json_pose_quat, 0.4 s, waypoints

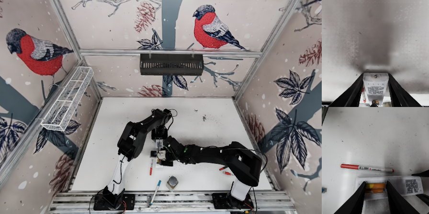R 210 80 38, 13 62 -77, 99 -1 16, 42. L 341 76 15, -13 1 -99, 0 -100 -1, 49. Camera -99 85 884, 64 -2 -76, -1 -100 2
{"right": {"position": [0.210, 0.080, 0.038], "rotation": [0.176, -0.648, -0.683, -0.288], "gripper": 0.042}, "left": {"position": [0.341, 0.076, 0.015], "rotation": [0.007, -0.998, 0.001, 0.065], "gripper": 0.049}}

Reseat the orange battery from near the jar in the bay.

{"right": {"position": [0.207, 0.078, 0.040], "rotation": [0.182, -0.646, -0.685, -0.283], "gripper": 0.035}, "left": {"position": [0.348, 0.067, 0.008], "rotation": [-0.005, -0.999, 0.004, 0.047], "gripper": 0.006}}
